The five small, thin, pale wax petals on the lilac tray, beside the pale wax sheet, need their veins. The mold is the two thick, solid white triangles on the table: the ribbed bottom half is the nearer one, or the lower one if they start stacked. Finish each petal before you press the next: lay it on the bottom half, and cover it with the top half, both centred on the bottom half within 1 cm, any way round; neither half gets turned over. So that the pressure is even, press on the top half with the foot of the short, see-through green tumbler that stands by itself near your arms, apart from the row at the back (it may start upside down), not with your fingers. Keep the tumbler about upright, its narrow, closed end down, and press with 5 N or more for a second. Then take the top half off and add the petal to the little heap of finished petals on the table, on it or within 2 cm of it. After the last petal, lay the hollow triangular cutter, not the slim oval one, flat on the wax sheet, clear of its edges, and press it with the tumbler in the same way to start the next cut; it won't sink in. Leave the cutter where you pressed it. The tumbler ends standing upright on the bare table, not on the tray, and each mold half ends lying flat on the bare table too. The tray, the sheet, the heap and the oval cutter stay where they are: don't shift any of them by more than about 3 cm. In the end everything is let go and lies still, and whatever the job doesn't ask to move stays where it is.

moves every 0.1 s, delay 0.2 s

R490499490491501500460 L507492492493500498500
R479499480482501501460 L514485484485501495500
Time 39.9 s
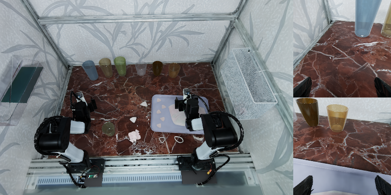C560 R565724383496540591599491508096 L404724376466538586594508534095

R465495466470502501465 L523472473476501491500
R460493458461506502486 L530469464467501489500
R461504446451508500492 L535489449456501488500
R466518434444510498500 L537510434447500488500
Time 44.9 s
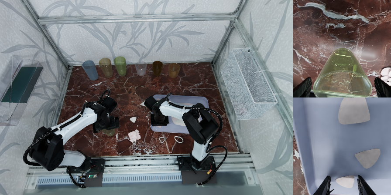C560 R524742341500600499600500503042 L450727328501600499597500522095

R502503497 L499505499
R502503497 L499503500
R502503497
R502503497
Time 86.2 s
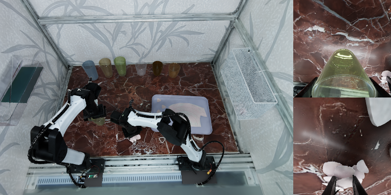C560 R486740324504600496590498542026 L435716340500600498597500523072

R497490505502498503490
R497490505502498503490
R496490505502498503490
R496490504502498503490
R496490504502498503490
R496490504502498503490
R496491504502499503490
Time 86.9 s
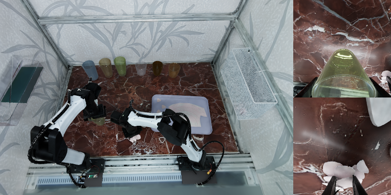C560 R486740324504600496590498544026 L435716340500600498597500523072

R496491503502500503490
R497492502
R500493500
R501496499
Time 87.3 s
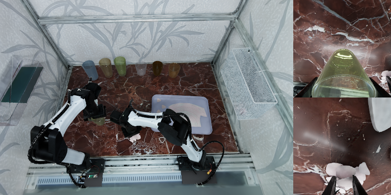C560 R484739325501600498589500545026 L435716340500600498597500523072

R502498499
R502500498
R502500499
R502500499
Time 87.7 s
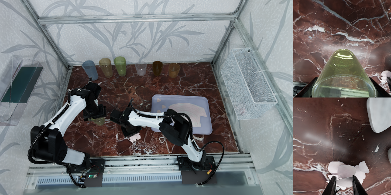C560 R484738326500600498589501545026 L435716340500600498597500523072

hold
hold
hold
hold
hold
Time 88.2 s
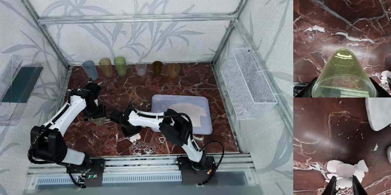C560 R484738325501600498589500545026 L435716340500600498597500523072

R499500500500500500514
R499500500500500500511
R499500500500500500507
hold
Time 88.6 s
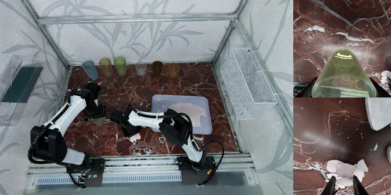C560 R484738325501600498589500545037 L435716340500600498597500523072

hold
hold
R500494500
R500487500
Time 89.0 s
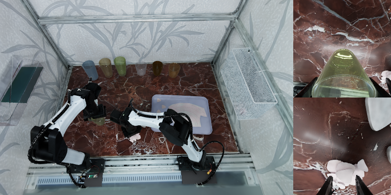C560 R484738325501600498589500545036 L435716340500600498597500523072

R506484505500500500506
R513484510500500500506
R525487518
R533490526
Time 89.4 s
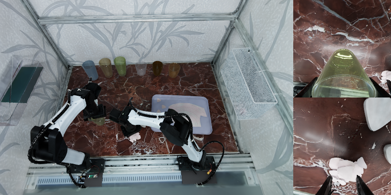C560 R484734326501600498590500544041 L435716340500600498597500523072

R539495528
R531500517499497498500
R529503516499496498500
R530504518499495499500
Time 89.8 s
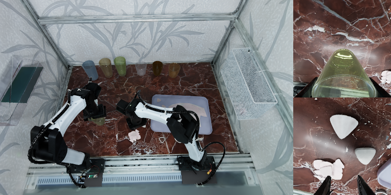C560 R494731337500600499592501540041 L435716340500600498597500523072

R535504522499495499500
R527503519500496500500
R526503520500496501500
R526504521500495501500
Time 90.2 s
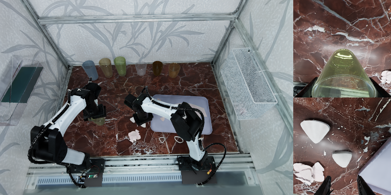C560 R503731344501600498592500540041 L435716340500600498597500523072

R531504524500495501500
R525504519500496501500
R525503519500496501500
R526503519500495501500
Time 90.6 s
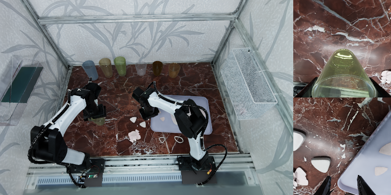C560 R512732352501600498592500540041 L435716340500600498597500523072

R529503523500495501500
R524503519500496501500
R520508516500496501500
R514512513500495501500
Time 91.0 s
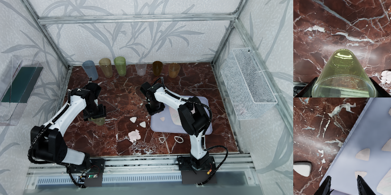C560 R521732359501600498592500540041 L435716340500600498597500523072

R509513510500495501500
R506519505499496500500
R504524501499497500500
R502528498498497499500
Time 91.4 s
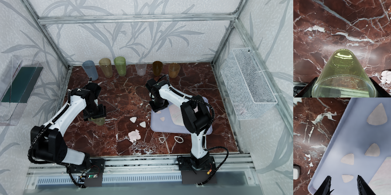C560 R523732363499600500591501542041 L435716340500600498597500523072

R502529497497497499500
R501526498497498499500
R501525498498498499500
R502525497497498499500
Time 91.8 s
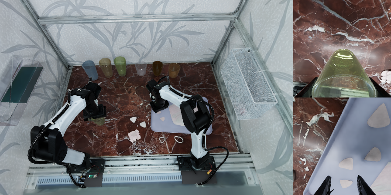C560 R523735363499600500590501543041 L435716340500600498597500523072

R503525496497498499500
R503523496497498499500
R503520496497498499500
R503518496497498499500
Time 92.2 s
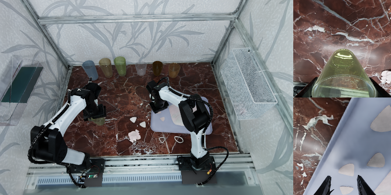C560 R523738363499600500590501543041 L435716340500600498597500523072

R503517496497498499500
R503517495497498499500
R503517495497499498500
R503514495497499498500
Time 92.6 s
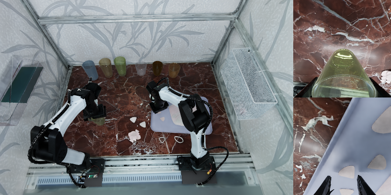C560 R523740363499600500590501544041 L435716340500600498597500523072

R502508498
R501503499
R501503499
R501503499
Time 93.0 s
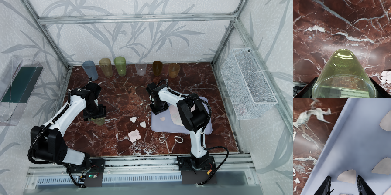C560 R524742362500600498590501544041 L435716340500600498597500523072

R501503499
R501503499
R501503499
R501503498
R501503498
R501503498
R501503498
R501503498499500500476
R501502498499500500476
R501502498499500500486
R501502498499500499493
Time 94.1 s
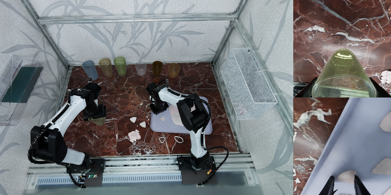C560 R524742362500600499590501545026 L435716340500600498597500523072

R501502498499500499493
R501502498499500500493
R501502499
R501502499
R501502498
R501502498
R501490498
R501477498
R495470497499503500490
R488462496499506500490
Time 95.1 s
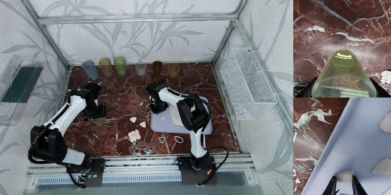C560 R524741362501600497589501545026 L435716340500600498597500523072

R468465495502514501490
R453472490502521501490
R444481483502527501490
R444487482501531501490
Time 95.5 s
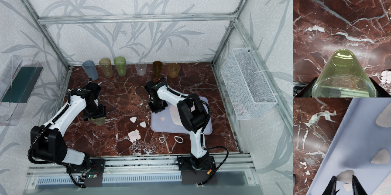C560 R518736360501600497593500538026 L435716340500600498597500523072

R446487485501534501490
R446485488501536501490
R444483488502536502490
R445484485501536501490
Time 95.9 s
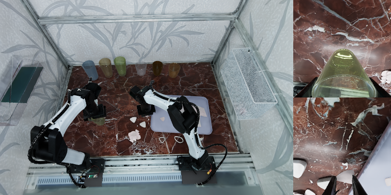C560 R498737353501600497599499510026 L435716340500600498597500523072

R457487486501530501490
R468490489501525501490
R485494494500518500490
R492495499500513501490
